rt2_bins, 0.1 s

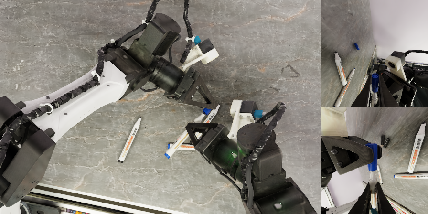R 279 -59 129, 37 66 -65, -33 -56 -76, 13. L 343 -83 126, -31 -92 -24, -9 -22 97, 14. Camera 233 9 748, 13 2 -99, 20 -98 1

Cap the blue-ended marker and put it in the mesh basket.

0 128 128 128 128 128 128 255 125 129 128 128 128 128 255
